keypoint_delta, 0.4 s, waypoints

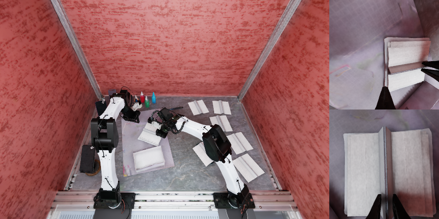R -33 854 496, -46 87 16, 38 3 92, 14. L -166 804 554, 39 92 4, 87 -35 -35, 0. Camera 891, 1 77 63, 100 -1 0

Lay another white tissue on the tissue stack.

R500496501498498502498498502 L517512490500501500500501500
